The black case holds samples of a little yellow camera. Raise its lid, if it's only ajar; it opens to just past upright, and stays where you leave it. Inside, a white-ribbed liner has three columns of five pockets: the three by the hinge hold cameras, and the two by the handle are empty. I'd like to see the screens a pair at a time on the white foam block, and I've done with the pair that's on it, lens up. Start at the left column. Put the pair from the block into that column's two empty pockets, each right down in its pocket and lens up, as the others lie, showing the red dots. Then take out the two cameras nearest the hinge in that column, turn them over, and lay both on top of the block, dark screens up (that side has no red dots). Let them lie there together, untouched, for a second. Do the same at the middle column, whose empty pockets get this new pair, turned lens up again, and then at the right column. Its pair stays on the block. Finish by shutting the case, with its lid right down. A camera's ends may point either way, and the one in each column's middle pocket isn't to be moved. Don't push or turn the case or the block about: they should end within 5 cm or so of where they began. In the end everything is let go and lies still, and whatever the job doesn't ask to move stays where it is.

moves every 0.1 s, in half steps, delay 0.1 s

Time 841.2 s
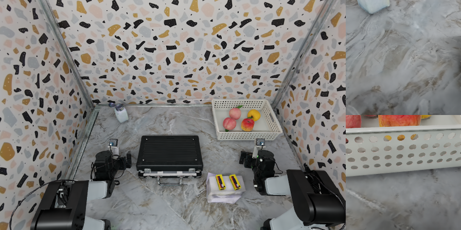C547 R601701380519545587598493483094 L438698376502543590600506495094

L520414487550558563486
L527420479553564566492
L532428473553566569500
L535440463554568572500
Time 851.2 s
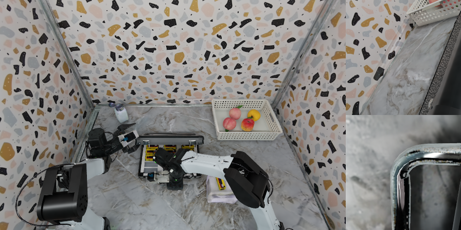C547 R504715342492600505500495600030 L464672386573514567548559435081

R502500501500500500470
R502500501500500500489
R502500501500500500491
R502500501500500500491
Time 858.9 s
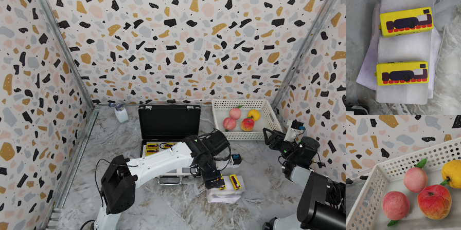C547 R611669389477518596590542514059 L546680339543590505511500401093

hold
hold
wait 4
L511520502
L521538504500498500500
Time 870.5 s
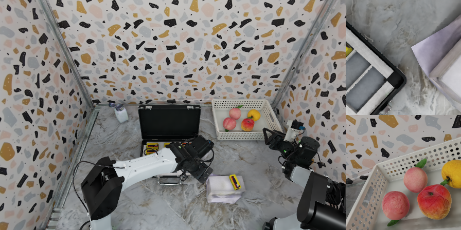C547 R611669389477518596590542513059 L533687349536589530568497427094

L612478450502564508500
L595486454501558510500
L585494459501552510500
L564504467501542510500
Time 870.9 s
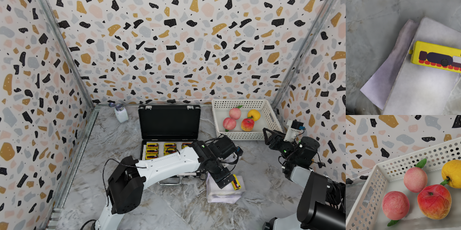C547 R611669389477518596590542513059 L557683342544588517539499408094

L548512473501534510500
L526518481501522510500
L516518489502516508500
L502510494502508508500
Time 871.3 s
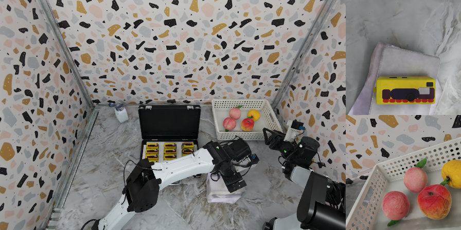C547 R611669389477518596590542513059 L565686339544589511526499403094

L497500498501504506500
L493494500
L493490500
L493492500
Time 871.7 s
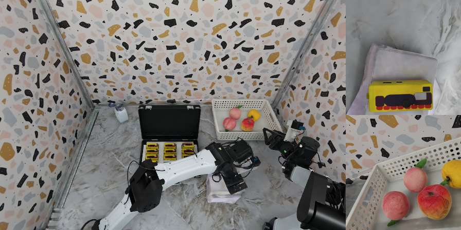C547 R611669389477518596590542513059 L566687339543590510524499403094

L494492498
L493494500
L494496501
L496498502
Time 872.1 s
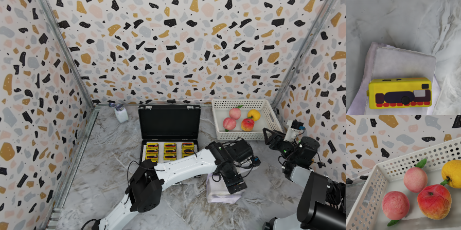C547 R611669389477518596590542513059 L565687338543590509523499403094

L498496503
hold
hold
L508512503
L517526506501496498500
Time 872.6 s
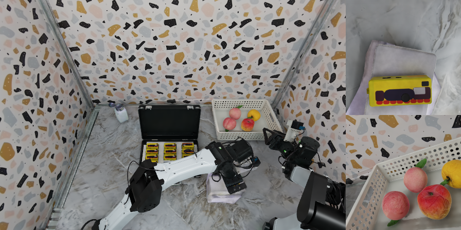C547 R611669389477518596590542513059 L565687338542590509523499403094

L523540508
L527552510
L524548511
L520538506
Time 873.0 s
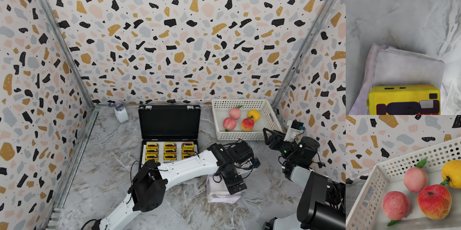C547 R611669389477518596590542513059 L567692340541591510524500403094

L517528503
L512522503
L506522502
L504524500
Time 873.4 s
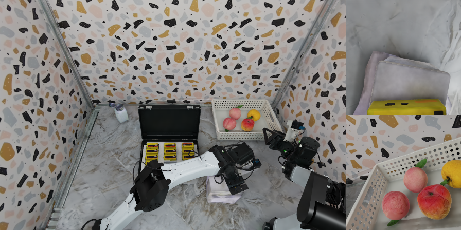C547 R611669389477518596590542513059 L569694340543590511523501403094

L501524498
L501524498
L501524498
L501524498496496502500
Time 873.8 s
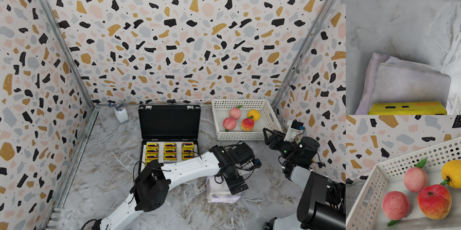C547 R611669389477518596590542513059 L569694341543589511524501403094

L498522499
L498514499
L500504500
L502498501
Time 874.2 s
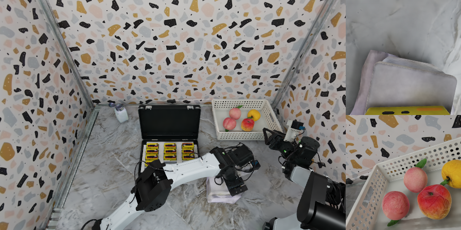C547 R611669389477518596590542513059 L569697340542590511525500403094

hold
hold
L500498500500500500460
L500498500500500500460
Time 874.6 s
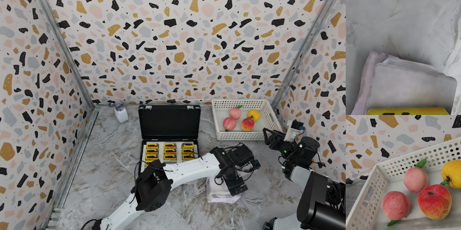C547 R611669389477518596590542513059 L569697340542590511525500403085

L500498500500500500471
L499500502502498501488
L499498502502500501488
L499498502502500501489
